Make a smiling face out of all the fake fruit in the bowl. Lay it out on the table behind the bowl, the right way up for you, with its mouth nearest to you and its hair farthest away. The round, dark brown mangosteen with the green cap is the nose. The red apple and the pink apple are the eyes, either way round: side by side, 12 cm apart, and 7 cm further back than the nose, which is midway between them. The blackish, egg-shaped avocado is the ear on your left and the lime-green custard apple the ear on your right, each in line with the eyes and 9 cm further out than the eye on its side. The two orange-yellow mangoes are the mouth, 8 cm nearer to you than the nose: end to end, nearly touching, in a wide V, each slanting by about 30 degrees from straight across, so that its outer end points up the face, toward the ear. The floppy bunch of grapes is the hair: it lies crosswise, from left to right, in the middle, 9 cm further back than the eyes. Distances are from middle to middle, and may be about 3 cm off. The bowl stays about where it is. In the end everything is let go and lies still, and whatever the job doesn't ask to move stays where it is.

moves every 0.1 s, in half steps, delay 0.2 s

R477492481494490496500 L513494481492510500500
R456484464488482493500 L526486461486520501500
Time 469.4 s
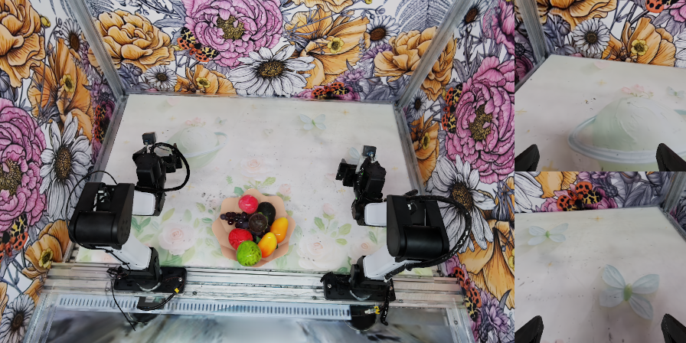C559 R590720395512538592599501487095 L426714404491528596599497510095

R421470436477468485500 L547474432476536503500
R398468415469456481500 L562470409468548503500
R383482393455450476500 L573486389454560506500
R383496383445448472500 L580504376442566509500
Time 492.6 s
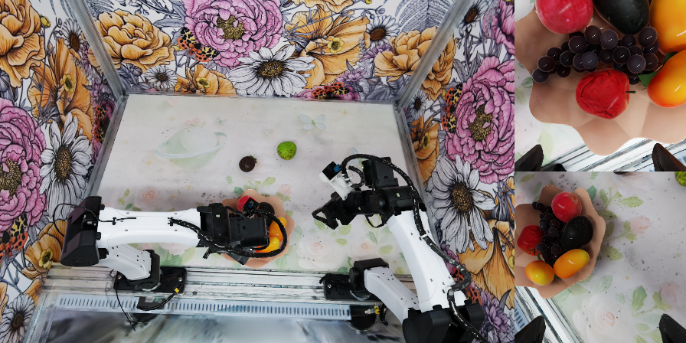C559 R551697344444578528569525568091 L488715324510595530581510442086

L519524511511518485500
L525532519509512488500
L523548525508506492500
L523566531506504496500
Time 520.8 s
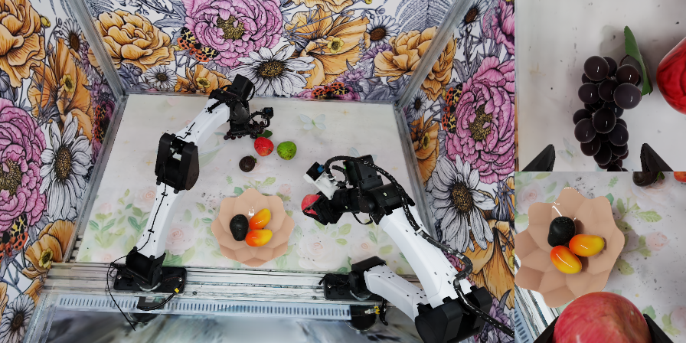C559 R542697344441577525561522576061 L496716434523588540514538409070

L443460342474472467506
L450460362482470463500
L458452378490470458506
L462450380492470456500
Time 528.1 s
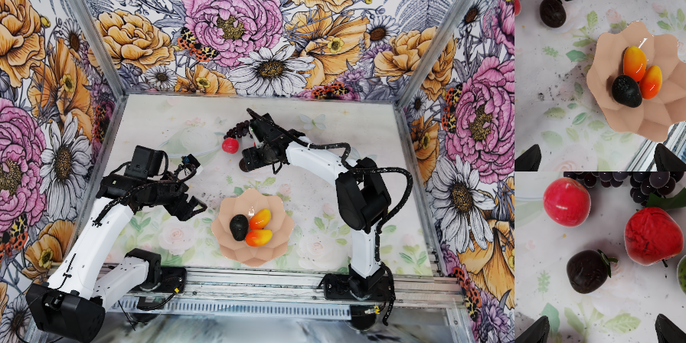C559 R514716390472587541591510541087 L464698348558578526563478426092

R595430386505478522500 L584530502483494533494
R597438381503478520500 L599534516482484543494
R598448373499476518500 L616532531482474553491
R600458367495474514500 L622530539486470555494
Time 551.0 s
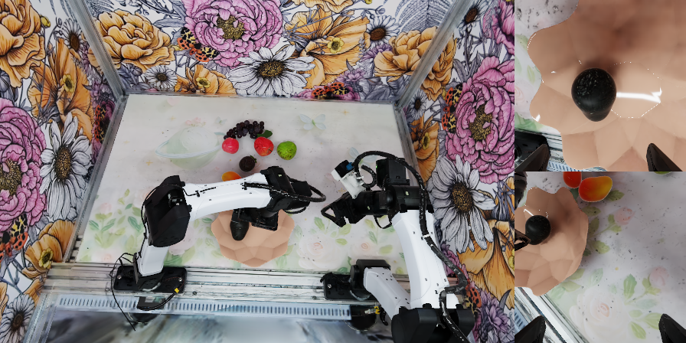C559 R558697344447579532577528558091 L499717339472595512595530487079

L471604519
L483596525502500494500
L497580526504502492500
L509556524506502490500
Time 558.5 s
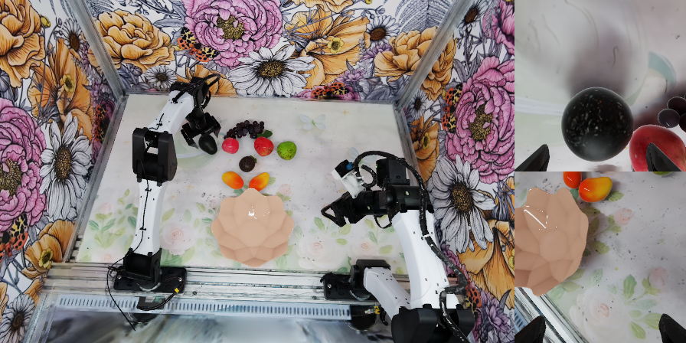C559 R558697344447579532577527558091 L459728418515599503588486544079

L446404496569576521508
L444412501571578521500
L450414508569574521505
L456412512567572521500
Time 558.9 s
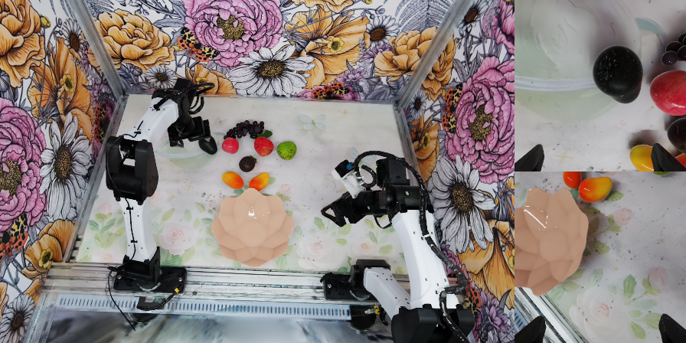C559 R558697344447579532577527558091 L452717410513597521598485508089

L469418517559560517500
L479428517551550514500
L489440521541536510500
L497448518532528507500
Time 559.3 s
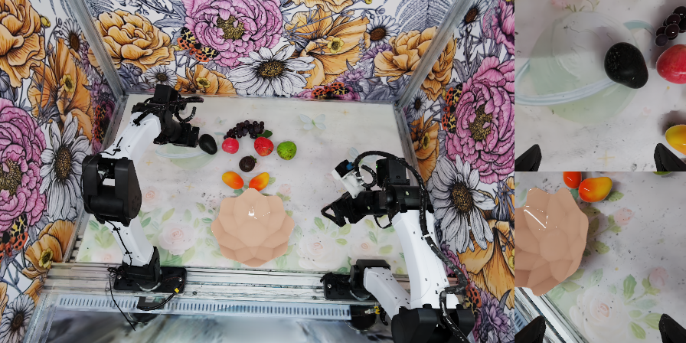C559 R558697344447579532577527558091 L444709407515591538597494476092

L501454520526518505500
L501456518522512503500
L501458518520508501500
L501458516520506499500
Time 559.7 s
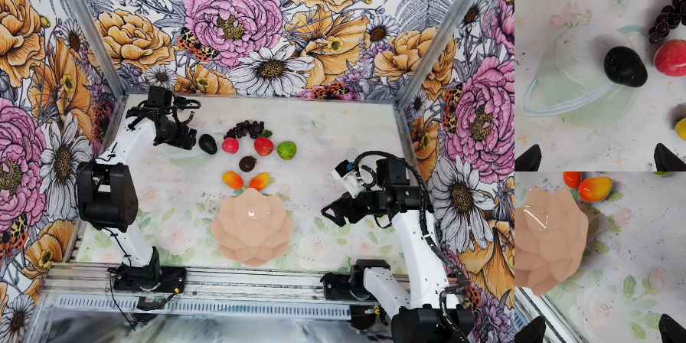C559 R558697344447579532577527558091 L444709408516590541595497469092

L501458516518504499500
L499458516518504499500
L499462514516504499500
L501472512512502499500
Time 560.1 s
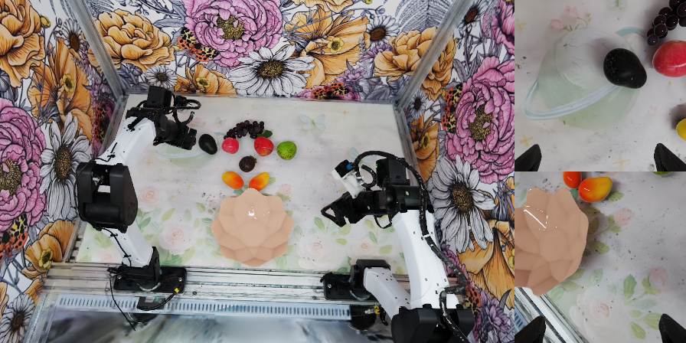C559 R558697344447579532577527558091 L444707408517589543594498467092

L500486508506502500500
L502496504
hold
hold
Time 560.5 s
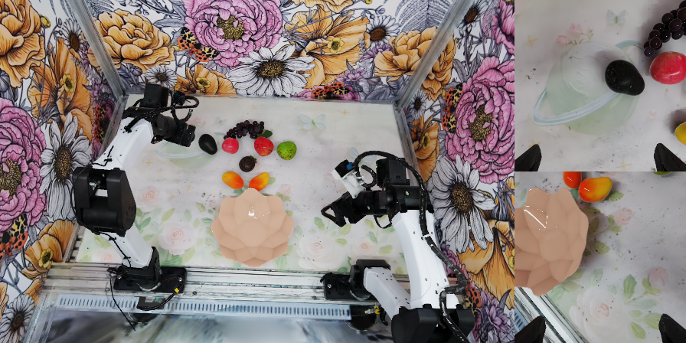C559 R558697344447579532577527558091 L444704409518586548594500466092

L528504491494502504500
L553508480488506507500
L594516462479512513496
L622526446471514515500
L633540434461514522492
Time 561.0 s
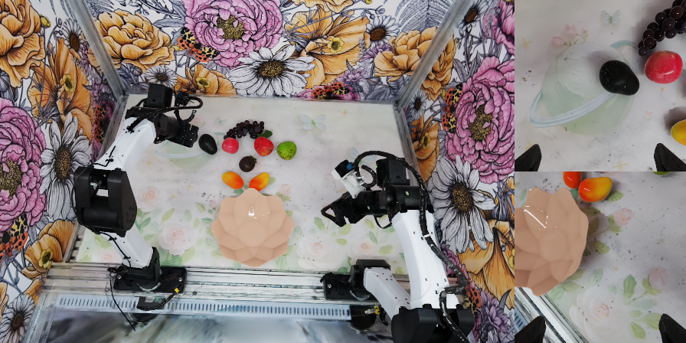C559 R558697344447579532577527558091 L451702408519587546592501461091

L631556424455512526494
L626558418451510530492
L622556414451508532495
L616552415453508532492
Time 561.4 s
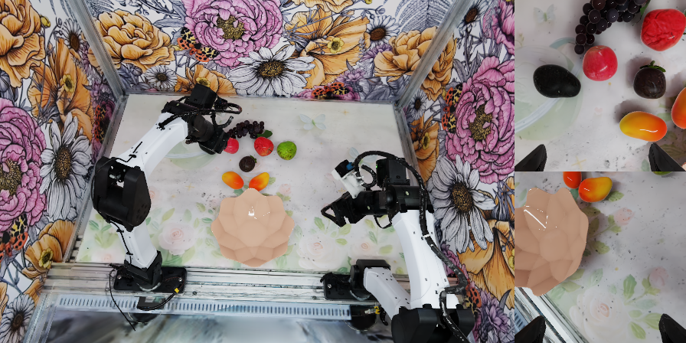C559 R558697344447579532577527558091 L479705400519593530585500447081

L608552415454508534495
L582550420457506534494
L561546425461504534500
L525540435467500532500
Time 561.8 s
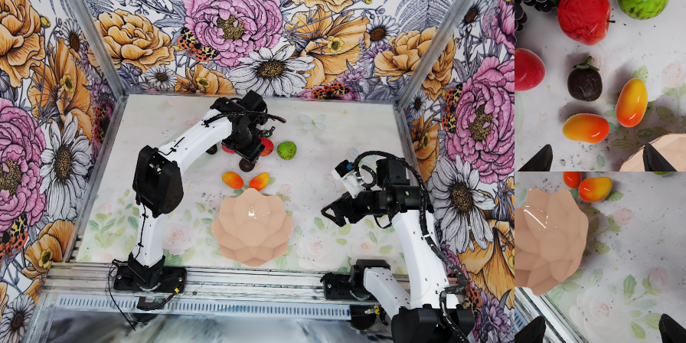C559 R558697344447579532577527558091 L506710391513598512578498438071

L506534446471498527500
L486528457477496523500
L478526465481494521500
L475526469485496519500
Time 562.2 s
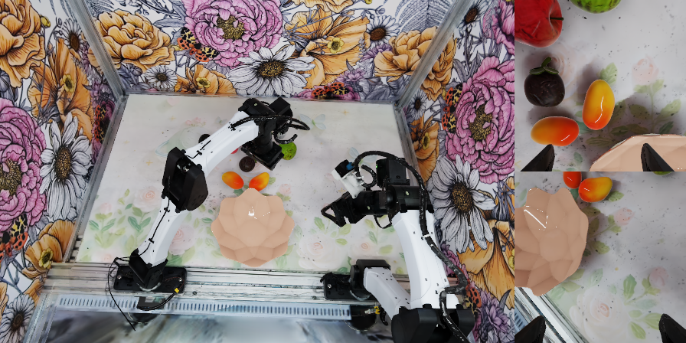C559 R558697344447579532577527558091 L512711387508600506577498436071

L479528475487496517500
L479528477487496517500
L479528477487496517500
L481526481489496515500
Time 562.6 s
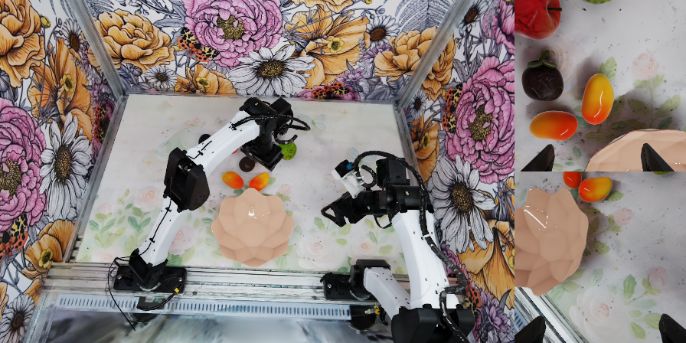C559 R558697344447579532577527558091 L510712385505600503578498437071

L487518487492498510500
L494508492496500506500
L496502496
hold
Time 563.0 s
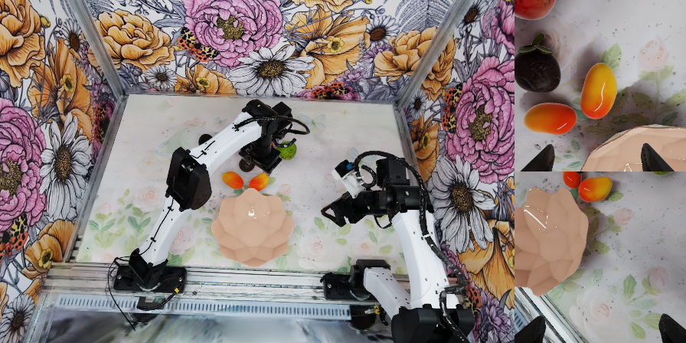C559 R558697344447579532577527558091 L508715383501600498579499439071

hold
hold
hold
hold
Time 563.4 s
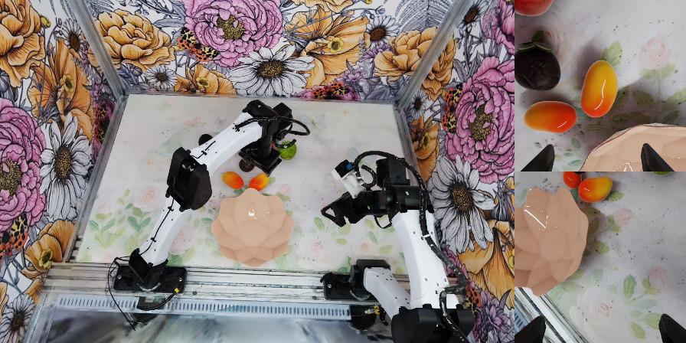C559 R558697344447579532577527558091 L508715383500600499579499438071

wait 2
L502520502502506500500
L504542502502512500500
L502578502500520500500
L506592506502524498500
L511586512506520492500
L515576517510514490500
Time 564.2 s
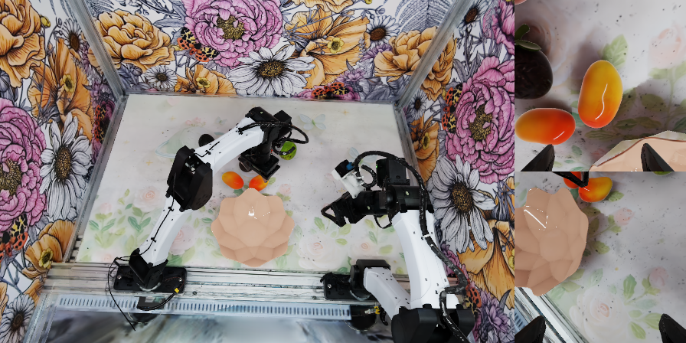C559 R558697344447579532577527558091 L506728381495600494574500433071

L517558517510508490500
L517544517510504490500
L513534515508502492500
L506534510504502494500
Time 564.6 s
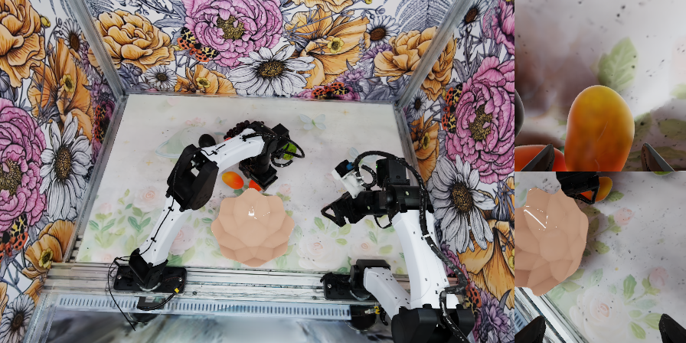C559 R558697344447579532577527558091 L508737382497600497572500430071

L504524506
L502518502
L498514500
L496512498
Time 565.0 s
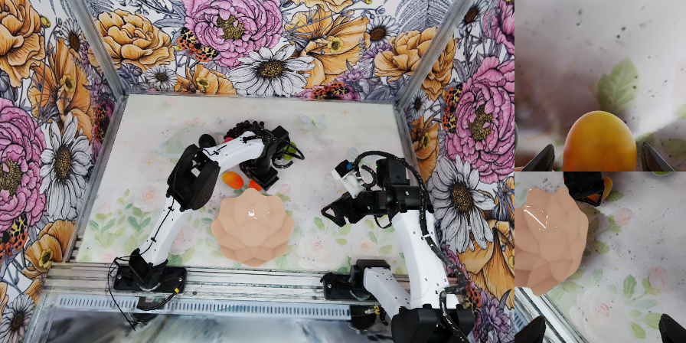C559 R558697344447579532577527558091 L509740384499600499572500430071

L496512498500502500460
L496510498500502500460
L496506500500502500473
L496504500500502500476
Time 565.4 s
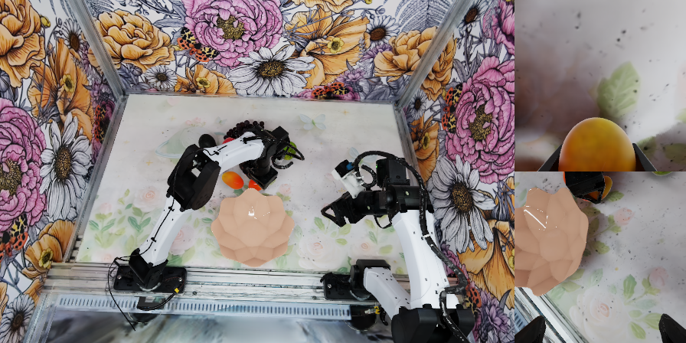C559 R558697344447579532577527558091 L509741383499600499571500430049

L498504500500500500477
L498504498500500500477
L498486498
L498468498
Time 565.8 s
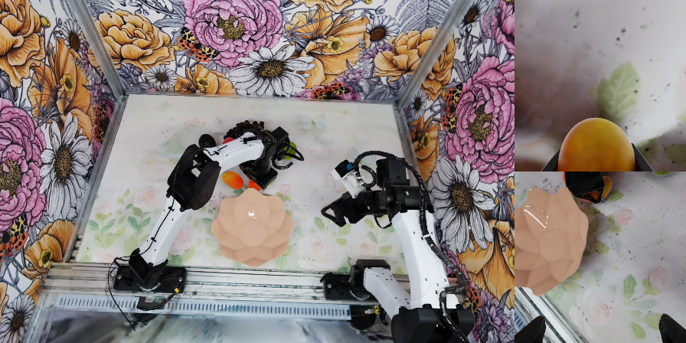C559 R558697344447579532577527558091 L509741383499600499571500430048

L498442498
L498414500
L500420504
L498440500
L494462496
L494466496
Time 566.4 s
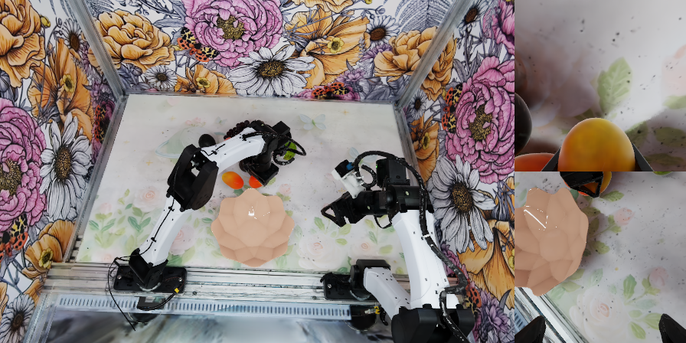C559 R558697344447579532577527558091 L509734384499600499571500430048

L498466500
L500466502
L502468504
L504470504504500496490
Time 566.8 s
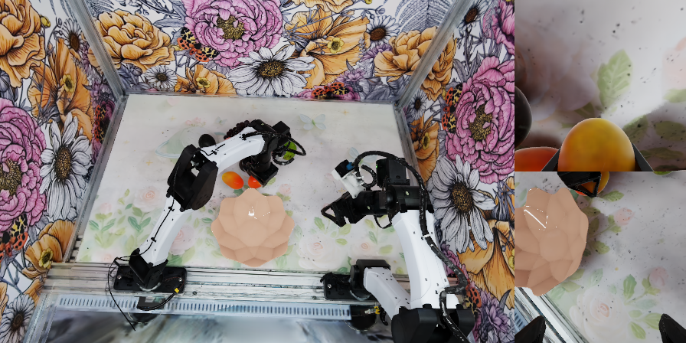C559 R558697344447579532577527558091 L508734383498600497571500430048

L504474504504500496490
L504484504
L502496500
hold
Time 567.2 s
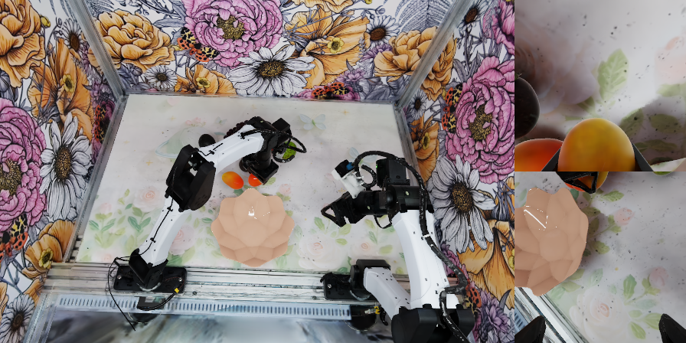C559 R558697344447579532577527558091 L509730384500600499571500430048

L500506500
L500506500
L500506500
L500506498
L500504498
L498504498
L498506498
L498504498
L498504498
L498504498
L498504498
L500504498
L500504498
L500514502498512500490
L498522506500522500490
L500538504498534500490
L500554504498542500490
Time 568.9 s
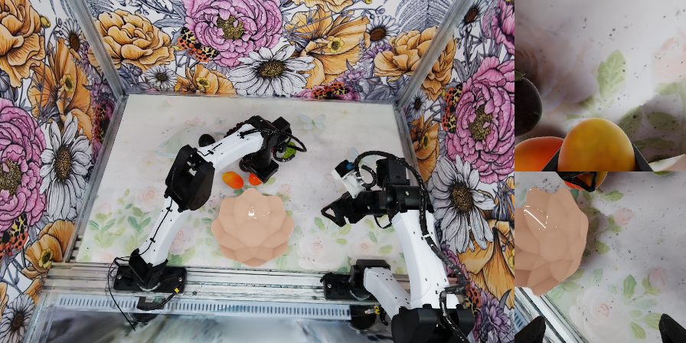C559 R558697344447579532577527558091 L509730384500600499568500427048

L502554506500538500490
L504554508500532498490
L506550508500520498490
L506550508500512498490
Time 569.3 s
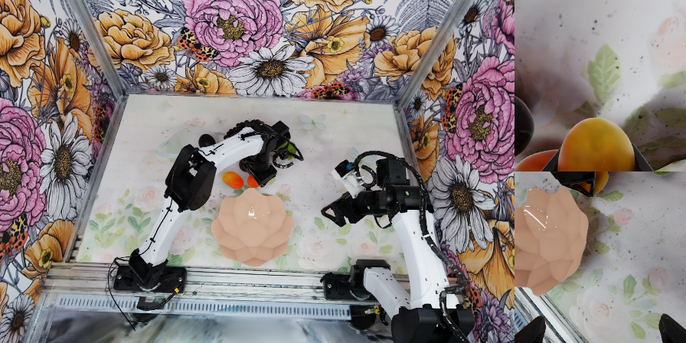C559 R558697344447579532577527558091 L508735383499600499553499415048

L504544508
L502538506
L502532506
L500528504
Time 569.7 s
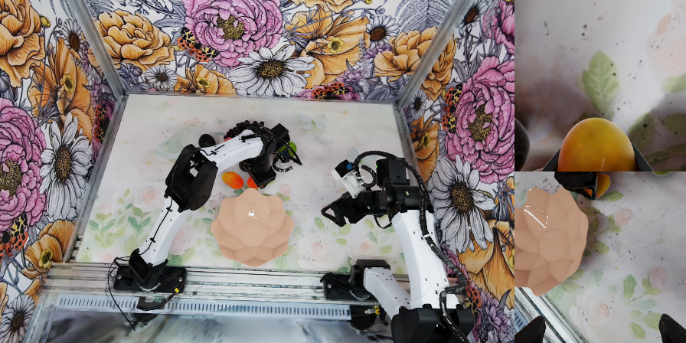C559 R558697344447579532577527558091 L509737383500600500550500413048

L498528504498500502523
L498528502498500502523
L498526502498500502519
L498518500
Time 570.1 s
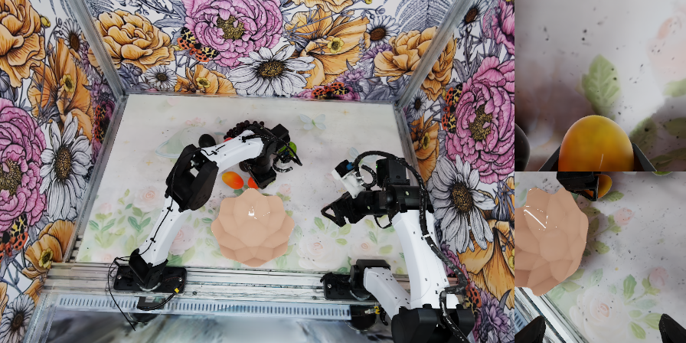C559 R558697344447579532577527558091 L509739384500600500550500413069

L500506502
hold
hold
hold
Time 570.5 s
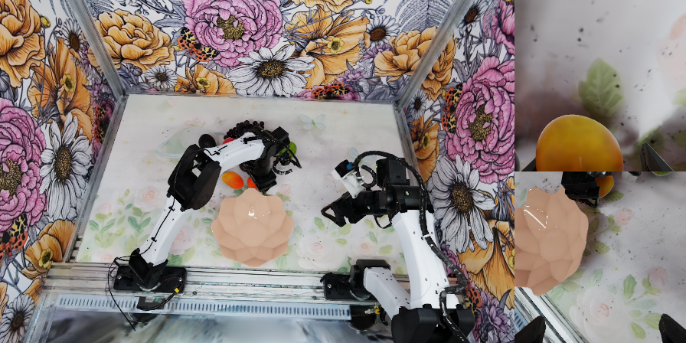C559 R558697344447579532577527558091 L509741384499600499550499413070

L500470500
L500444500
L494402504504494496500
L490366506508488494500
L445368519515476487505
L403370532523466481505
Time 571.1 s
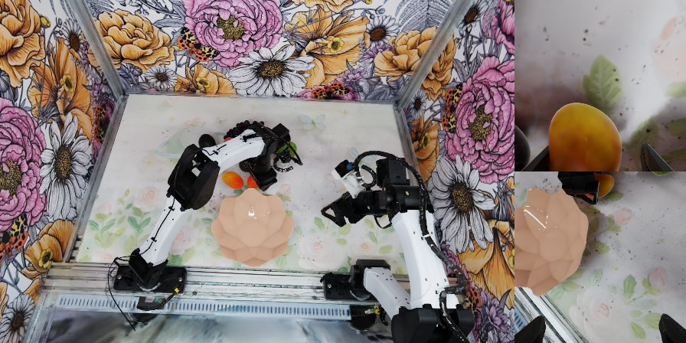C559 R558697344447579532577527558091 L508734385500600500551500414071

L370388546529458477507
L365408562535454472505
L377426570539454470507
L385434569539458470505
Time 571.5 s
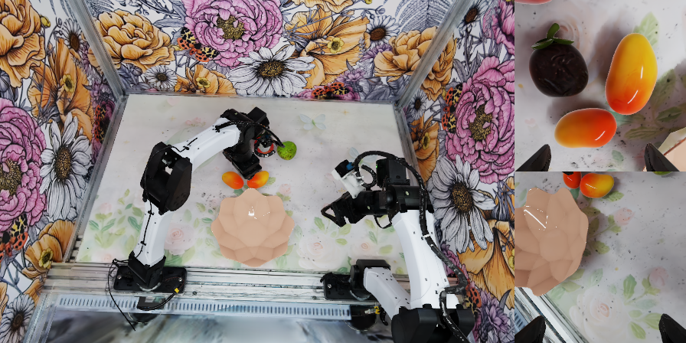C559 R558697344447579532577527558091 L488720389506600508566502425078

L387430573541460470507
L387424575543460470505
L393424573543462472506
L399424569541466472500
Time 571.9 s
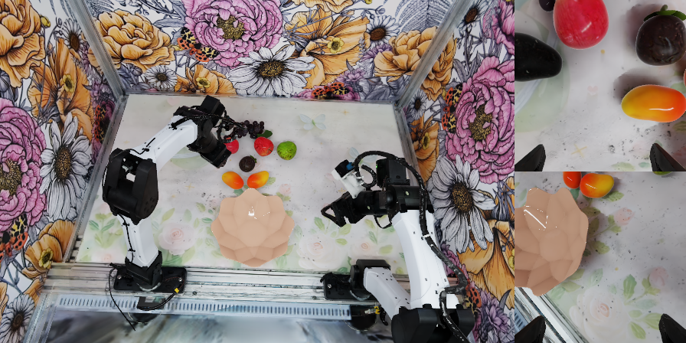C559 R558697344447579532577527558091 L465715398511597523583503445087

L421432560537472476505
L436438553533478478500
L464446540529486483500
L481448531525492487500
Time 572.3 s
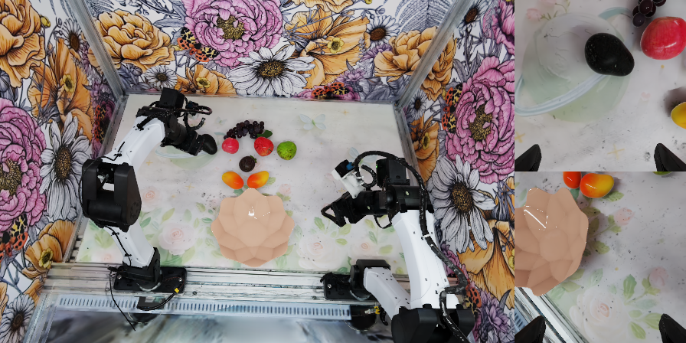C559 R558697344447579532577527558091 L446710406514591538593501463093

L497454522522496489500
L505454518520498491500
L509458516518500493500
L509458514516500495500
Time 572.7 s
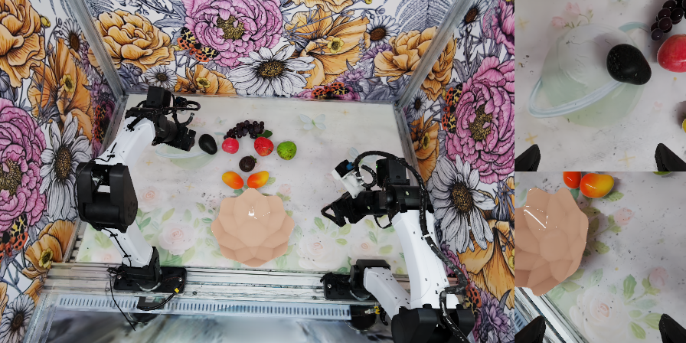C559 R558697344447579532577527558091 L443709408515590541594500466093

L507458514516500495500
L507460514516500495500
L507462512516500495500
L506472510512498495500
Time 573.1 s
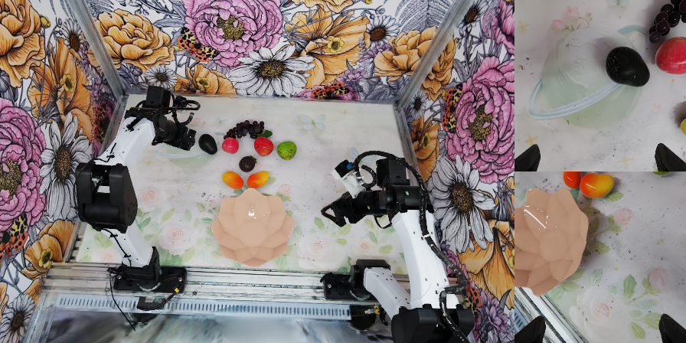C559 R558697344447579532577527558091 L444706408517588545594500465093

L504488506
hold
L502508500
L502508498
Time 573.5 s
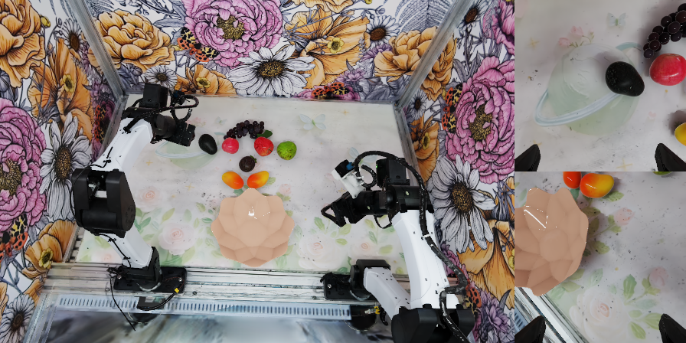C559 R558697344447579532577527558091 L444702410518585549594500466093

L500508498
L500508498
L500506500
L500504500
L500504500
L500504500
L500504500
L500504500
L500504500
L500504500
L500504500
